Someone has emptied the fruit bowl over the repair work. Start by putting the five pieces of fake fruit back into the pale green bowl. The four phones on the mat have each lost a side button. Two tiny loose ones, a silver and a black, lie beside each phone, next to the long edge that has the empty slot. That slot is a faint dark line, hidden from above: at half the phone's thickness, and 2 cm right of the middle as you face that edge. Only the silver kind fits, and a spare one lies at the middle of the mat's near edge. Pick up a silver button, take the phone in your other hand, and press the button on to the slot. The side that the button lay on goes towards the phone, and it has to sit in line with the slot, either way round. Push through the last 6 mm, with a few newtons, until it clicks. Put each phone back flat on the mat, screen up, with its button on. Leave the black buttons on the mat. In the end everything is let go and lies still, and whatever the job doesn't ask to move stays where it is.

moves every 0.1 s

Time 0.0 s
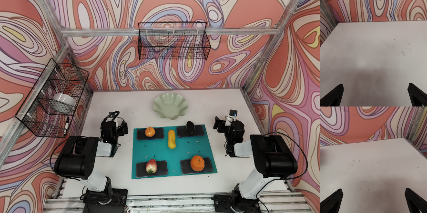C552 R594703384510532594599503488094 L434709382487544589599506511095

L502502497498499500500
L503504494496498500500
L514505483489496501500
L524502474485495502500
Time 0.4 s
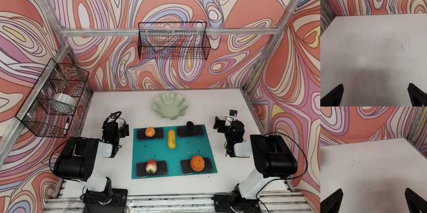C552 R594703384510532594599503488094 L437712379488551585599507510095

L540488470485495503500
L546480471485495503500
L551476471486495502500
L551475471487495502500
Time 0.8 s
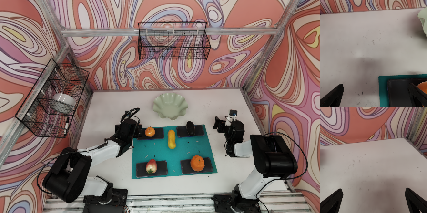C552 R594703384510532594599503488094 L460703373493559580600506504095

L552483470487495501488
L554490470488495501488
L556501471487495501484
L558508472487496501490
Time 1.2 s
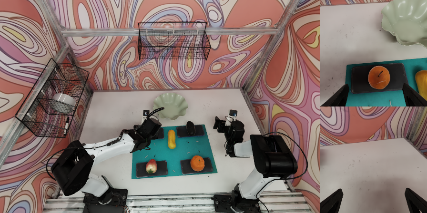C552 R594703384510532594599503488094 L485698365499568573600503499077

L555513475489497501489
L554515477491497501493
L545517480492498502500
L539516484494498502500
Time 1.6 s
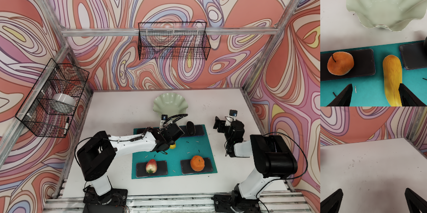C552 R594703384510532594599503488094 L506703358503575566600501496069

L527512489496498502500
L520509491497499502500
L510505494498499502500
L505502496499499503500
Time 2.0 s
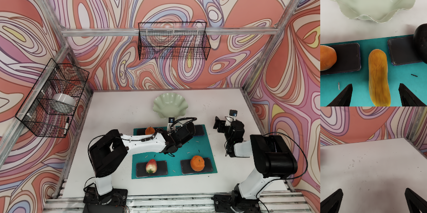C552 R594703384510532594599503488094 L514706356503577564600500496069

L500501498499499503500
L499500498499499503500
L497500498499500503500
L497500498499500503500
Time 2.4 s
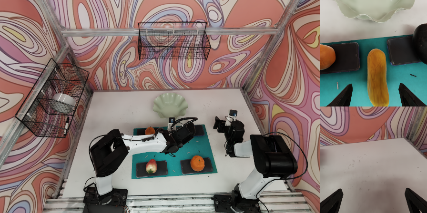C552 R594703384510532594599503488094 L514706356503577563600499496069

L497500499499500503500
L497500499500500503500
L498500499
hold
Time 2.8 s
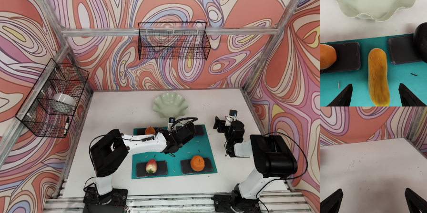C552 R594703384510532594599503488094 L514706355502578563600500496069

hold
hold
hold
hold
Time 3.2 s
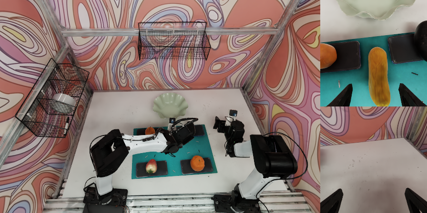C552 R594703384510532594599503488094 L514707355501578562600501496069

hold
L501502503501498500500
L503504506
L508515511501496498500
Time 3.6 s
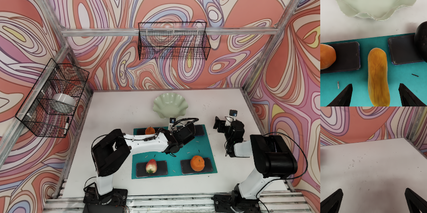C552 R594703384510532594599503488094 L514708356500578563600502497069

L512524517502495497500
R498503496497500500500 L510531517501495497500
R496506492495499499500 L506531515501496497500
R486515471485496498500 L501521512501497498500
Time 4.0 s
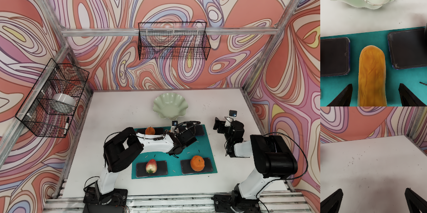C552 R594705382510536593599503488094 L517718358498578562600504499069

R477520451477494496500 L498514510501497498500
R466516432472490494500 L496508507501498498460
R462516422469489492500 L495506505501498499460
R464516418469488491500 L495505504500499499471
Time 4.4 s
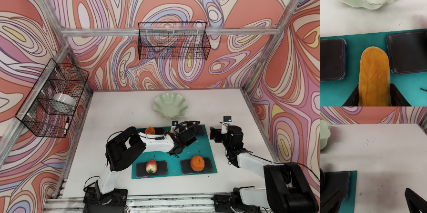C552 R581702365500551586600498501094 L518720360499578563600502500042

R466518416469488491500 L493505503500499500480
R469517418470488491500 L492504502499499501480
R470514420472489492500 L490502501499499502480
R470505429478489494500 L489487502497502503490
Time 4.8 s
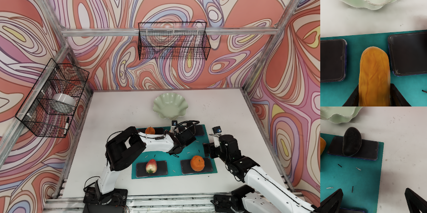C552 R565702342486568572597495523094 L518720360498578563600502500041

R469496438483490496500 L487473502495506505490
R474498447486491498500 L486451513494515504490
R477500455489493499500 L491430525494523500490
R485503467492495499500 L491428539495530496490
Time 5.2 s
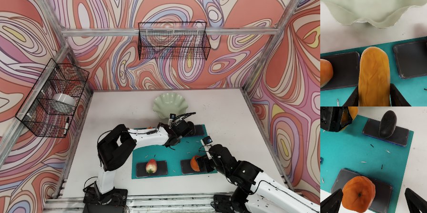C552 R553699327474574562592498540094 L513712364499580560600507493041

R489502476494497499500 L488439545496536496490
R495498487 L482467543497535498490
R499495494500502499500 L482485539498533499490
R502494499 L489491530499527497490
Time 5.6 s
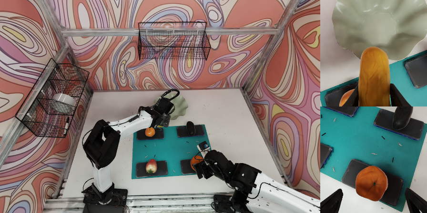C552 R549701320471578556589501546094 L503700381513583554595504470041

R504495502501503499500 L496489525501522495490
R504494503501503499500 L504488517502516495490
R503494503501503499500 L509489512503512495490
R503494503 L512490508503509495490
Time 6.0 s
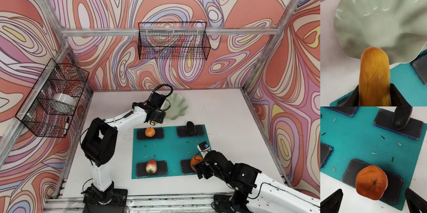C552 R549700320471578556589500545094 L498700386520584550590503457041

R503495503 L512490506503507495490
R503499502 L510490507503505494490
L510489507503504494490
L509489507503503494490
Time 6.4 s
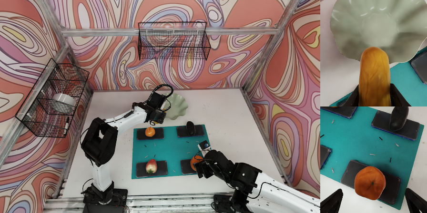C552 R549700320473578557590499544094 L499700386522584549589503455041

L509489507503503495490
L507490507503502495490
L506492505503502496490
L503496502
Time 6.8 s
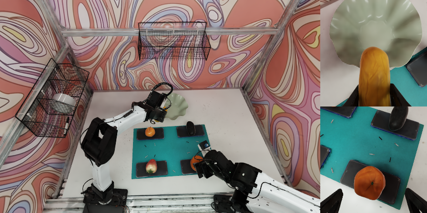C552 R550700320473578557590499544094 L501698388527582551588500453041

L501498500
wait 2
L498500498
L498500498
L498500499
L498500499
L499500498
L499500498
L499500498
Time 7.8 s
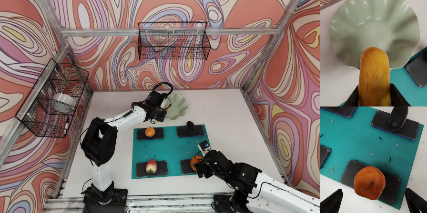C552 R550700320473578557590499544094 L501698388527582551588500453041

hold
hold
hold
hold
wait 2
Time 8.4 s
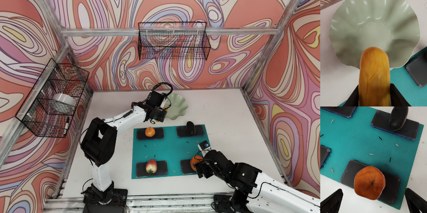C552 R550700320473578557590499544094 L501697388528582551588500453041

hold
hold
hold
R496501502501500502500 L501501502499500501490
R493502505502500503500 L502502505
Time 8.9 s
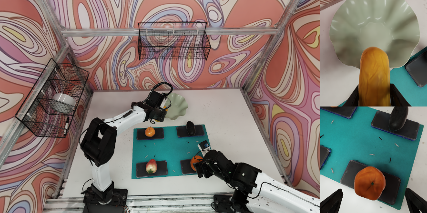C552 R549700321473577557590500544094 L501697388527582551588500453041

R486513510504500505500 L509502521498503502490
R480524515505499506500 L517501538497505502490
R486539512502499503500 L526506561499507500490
R490542509501499501500 L528516570499507500490
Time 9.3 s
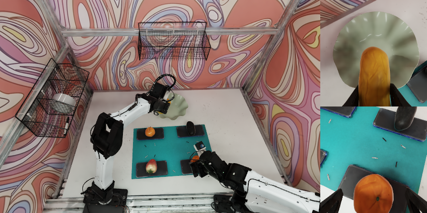C552 R546707323472576558590500543094 L506694399529580552587500451041

R496533505500499501500 L524535560498507500490
R499527501499499500500 L521547548498506500490
R500515500 L514552527497505501490
R500509499 L511549518498504500490
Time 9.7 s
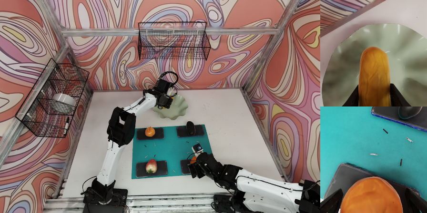C552 R546716325474578557591499542094 L511706416530581550585501448041

R501507498500498500460 L507537511499503499490
R502507497499498499460 L505528508500502499490
R503508495498498498472 L503521506
R505508494498498498480 L501521504
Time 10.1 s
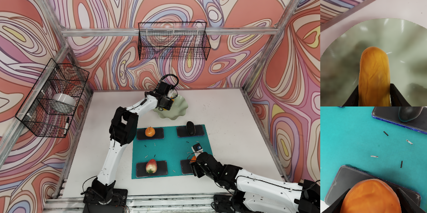C552 R545716325473577558590499543067 L512711418530581551585501447041

R502497498498497498481 L501521502498502500514
R499486502498496499481 L500519502498502500514
R492476524498495499490 L500509501497501500512
R484467544499494500490 L500500501497501500500
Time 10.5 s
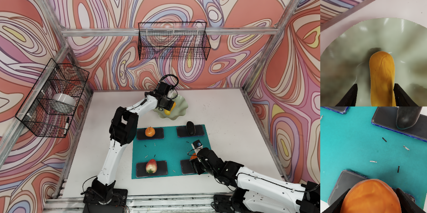C552 R544711330473577558590500543067 L512711418531581550585501447054

R481470561499495500490 L495484487497499500500
R480478564498494499490 L491471473498496500500
R480481565498494499490 L486465451499493499506
R479477568500494500490 L485455438502491497506
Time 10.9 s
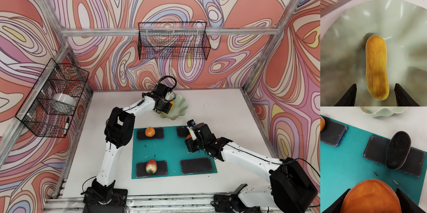C552 R539704354475579556591499542067 L507708407527584547586501450058

R480479566499495500490 L486459430504491497508
R483483562498496499490 L488470428504490497506
R485487553497496499490 L485485427502489498508
R487489547497497499490 L481493428501488498506
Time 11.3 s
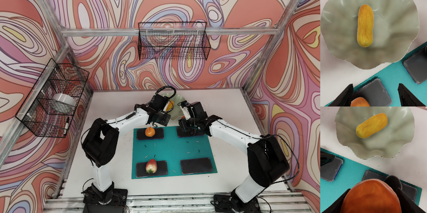C552 R533697377474578557590499543067 L502700380524584549589501455068

R490492534498497500490 L479495428501487499508
R492494526 L478495429502486499506
R496498513498498500490 L478498429502486499506
R497499506 L474505427501485500500
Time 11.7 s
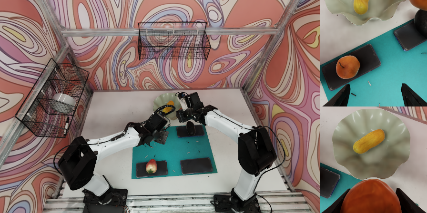C552 R531694387474577558590499543067 L497699354521583552592500461076

L471511428500485501500
R499501499 L469513429500485502500
L472512438500486502500
L475511446500488503500
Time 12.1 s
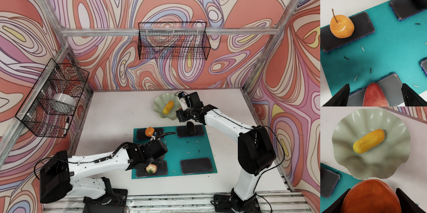C552 R531694387474578557590499543067 L492702330520583552594499466077

R499501499 L479509461500490503500
L483507470501492503500
L485505483501494504500
L487503491502495504500
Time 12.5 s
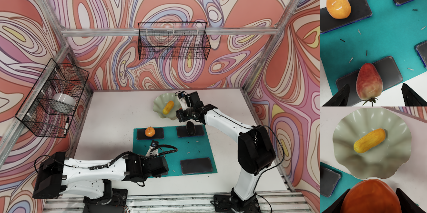C552 R531694387473578556590500544067 L491703320519583552595497469077

L487503498502495504500
L488503500502496504500
L489503501502497505500
L490502501502498505500
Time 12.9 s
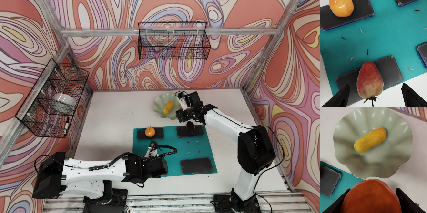C552 R530695387473579555590500544067 L490703319519583553596497471077

L490502501502499505500
L490502501502499505500
L491502501501499505500
L494502500501499504500
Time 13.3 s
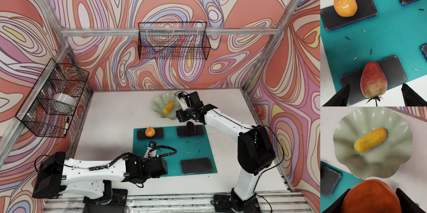C552 R530695387473579555590500544067 L488704320516583554596500472077

L497501500
hold
hold
hold
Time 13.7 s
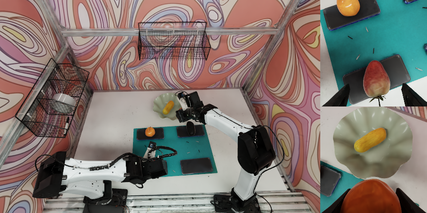C552 R530695387473579555590500544067 L487704319514583554596502472077

hold
L502499500
L502499500
L502499500
L502499500
L502498500
L502498500
L502499500
L502498500
L501499500
L501499500
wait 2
R499500503500499499490 L504502502500501498500
R498500505500497498490 L508504503500501496500
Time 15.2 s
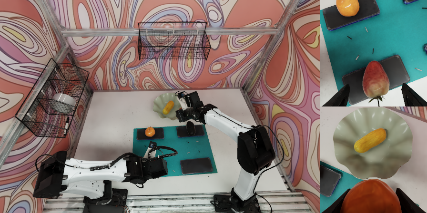C552 R530694387473579556590500544066 L488704320514583555596502473077

R494498522502492494490 L511516507501501495500
R491497536503487490490 L513529510501502495500
R488507548504485489490 L504540509500501500500
R488520550504485488490 L498540508499501502500
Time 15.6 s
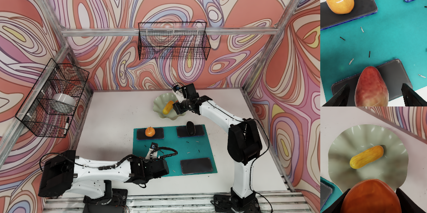C552 R526693402472577558585491553066 L490712322516582556596500473077

R490535539503488490490 L498529504498501502500
R491541530503491493490 L497521502
R494538515502494496490 L498513500498502501460
R496529510502496498490 L497510499498502501460
